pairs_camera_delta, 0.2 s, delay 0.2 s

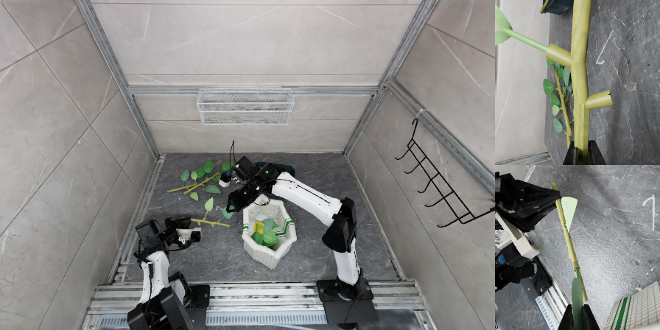R -66 167 763, -60 62 51, 54 -16 82, 8. L -250 232 842, 41 -31 86, 4 95 32, 9. Camera 902, 1 -65 -76

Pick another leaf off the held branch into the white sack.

R: position x=+10 y=-21 z=-22 rotation rx=+3.0 ry=+2.2 rz=-0.4 grip=-8 | L: position x=+0 y=-1 z=+0 rotation rx=+0.2 ry=-0.2 rz=+0.1 grip=-9
